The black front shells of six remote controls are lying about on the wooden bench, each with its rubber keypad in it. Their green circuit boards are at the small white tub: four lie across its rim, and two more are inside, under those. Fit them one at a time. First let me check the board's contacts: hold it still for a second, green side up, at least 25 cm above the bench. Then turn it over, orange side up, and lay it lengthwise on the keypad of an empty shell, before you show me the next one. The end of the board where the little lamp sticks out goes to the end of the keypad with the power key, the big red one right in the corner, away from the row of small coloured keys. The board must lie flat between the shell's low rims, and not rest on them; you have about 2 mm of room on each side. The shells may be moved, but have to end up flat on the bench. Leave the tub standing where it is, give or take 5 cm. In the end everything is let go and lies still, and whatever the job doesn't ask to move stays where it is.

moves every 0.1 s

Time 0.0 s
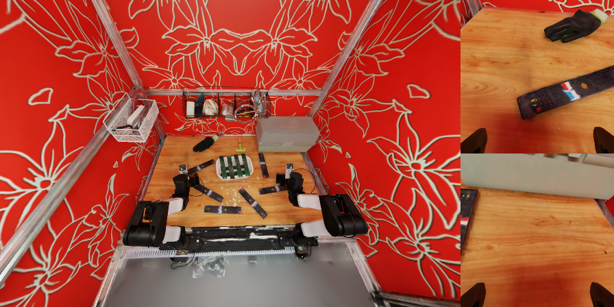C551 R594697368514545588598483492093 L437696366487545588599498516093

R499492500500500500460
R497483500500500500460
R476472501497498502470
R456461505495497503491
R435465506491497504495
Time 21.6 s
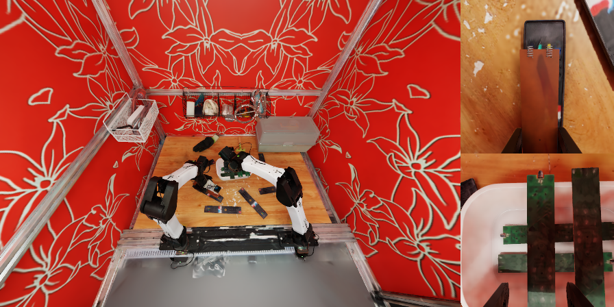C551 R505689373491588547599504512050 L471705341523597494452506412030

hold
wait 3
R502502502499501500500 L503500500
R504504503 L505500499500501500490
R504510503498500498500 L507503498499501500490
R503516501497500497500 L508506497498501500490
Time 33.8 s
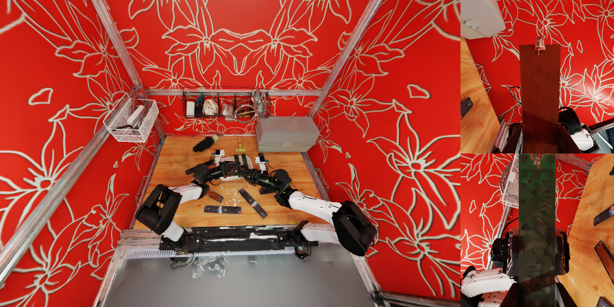C551 R515650341407496536508595531030 L516647351594484529493405470030

L499498499501500499490
L499498499501500499490
L499498499
hold
hold
hold
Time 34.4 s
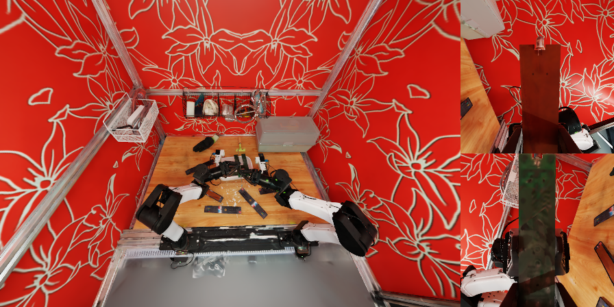C551 R515650341407496536509595532030 L517647351594483529493405469030

R500499500499500501516
R500499500499500501516
R501500501499501500512 L498500501
R501502503 L498502502498499501490
R508502504 L489507503499500503490
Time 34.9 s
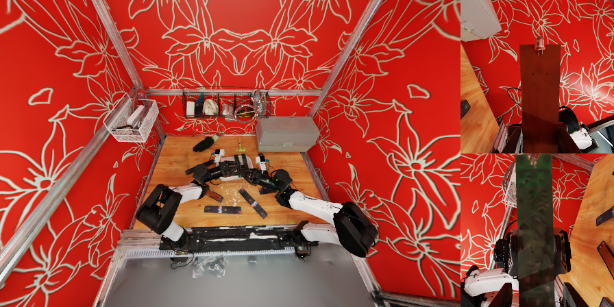C551 R515649341407495536507595531044 L516646351594481529492406467030

R515502505 L479510504499501506490
R520507512499502493500 L468518510502504515490
R523514519498503486500 L463524512505508523490
R518522525497503480500 L469523509507512525490
R512523527498503477500 L476519505507514524490
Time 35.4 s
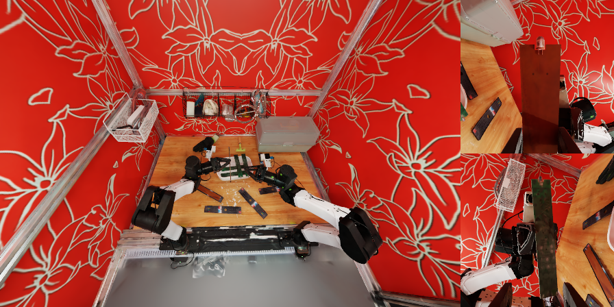C551 R522649346408503539517594531044 L503651360596498529509408462030

R508525528498503475500 L483520499505514521490
R507532529497504472500 L484522496503513519490
R508540533495505469500 L484521495502512517490
R510544536495506467500 L483519496502511516490
R511546538495507465500 L483521497501511516490
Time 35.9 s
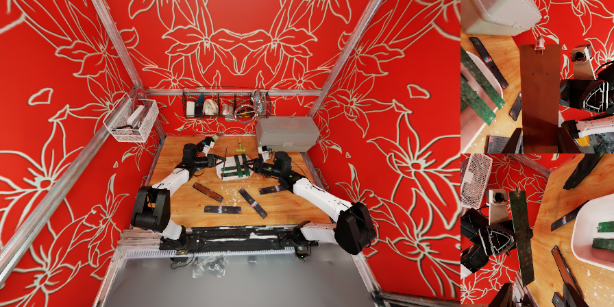C551 R523654357414529542543585530044 L497656365596518522527417452030

R511546538496507463500 L482525497499511516490
R513546538496507462500 L479528497499512518490
R514547538496507462500 L477528497500512519490
R514548536496507462500 L469533501502513526490
R513548534496507461500 L462538503503514531490
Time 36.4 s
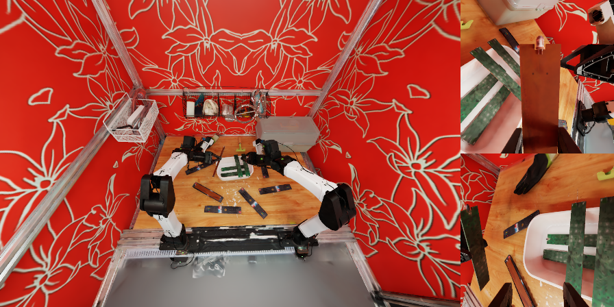C551 R524664373435560547575562523044 L488665373590541516542431441030

R514547533496507461500 L455544506505516537490
R515546533496507461500 L451549505505518541490
R517547533496507462500 L450552505505519544490
R518548532496508462500 L450552506505519545490
R519550528496507464500 L449554508505518544490
